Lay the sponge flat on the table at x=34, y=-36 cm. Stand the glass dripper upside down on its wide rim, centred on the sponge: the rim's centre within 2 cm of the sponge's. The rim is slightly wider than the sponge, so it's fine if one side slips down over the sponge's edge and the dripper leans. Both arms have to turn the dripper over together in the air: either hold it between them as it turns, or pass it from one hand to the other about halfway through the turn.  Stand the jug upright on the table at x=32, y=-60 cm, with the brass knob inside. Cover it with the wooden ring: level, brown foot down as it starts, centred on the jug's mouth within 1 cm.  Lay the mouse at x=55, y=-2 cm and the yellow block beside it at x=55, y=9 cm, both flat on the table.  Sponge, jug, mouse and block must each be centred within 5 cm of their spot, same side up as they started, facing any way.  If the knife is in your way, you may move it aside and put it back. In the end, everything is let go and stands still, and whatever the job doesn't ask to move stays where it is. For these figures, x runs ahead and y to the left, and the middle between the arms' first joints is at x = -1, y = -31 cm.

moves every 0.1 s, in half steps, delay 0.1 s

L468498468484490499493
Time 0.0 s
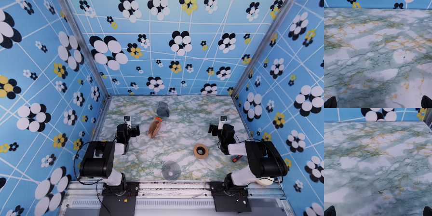C552 R601705376512543589599497488093 L447705376509547588600494493093

L435498435470480496493
L407492408458470495489
L403502395450468492493
L410524385438470489489
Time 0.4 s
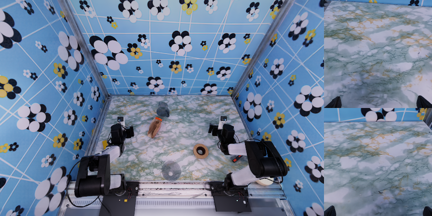C552 R601705376512543589599497488093 L434700367496556583599494509079

L415530381432472487493
L419524376434474486489
L423518375437476487493
L437514386443480486489
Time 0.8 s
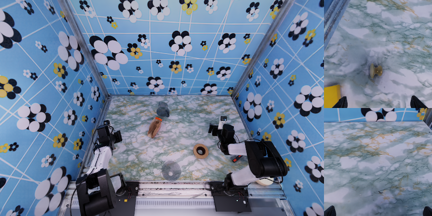C552 R601705376512543589599497488093 L416702351484577562595494532066

L450512400450484488493
L471510423460492490500
L483510439467496491500
L494508459477500493500
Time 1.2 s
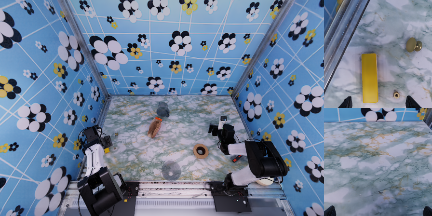C552 R601705376512543589599497488093 L408702340483588544591497541059

L494502472485500496500
L496500482490500498500
L498498490493500499500
L498496495
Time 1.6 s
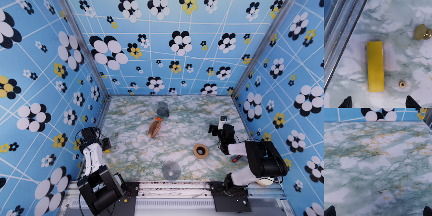C552 R601705376512543589599497488093 L407703337484591539591498542059

L498496495
L498496496
L498496496
L497496497
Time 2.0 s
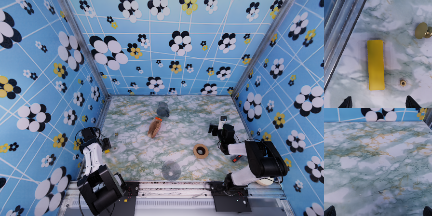C552 R601705376512543589599497488093 L407703336484591538591498542059

L498498496
hold
hold
hold
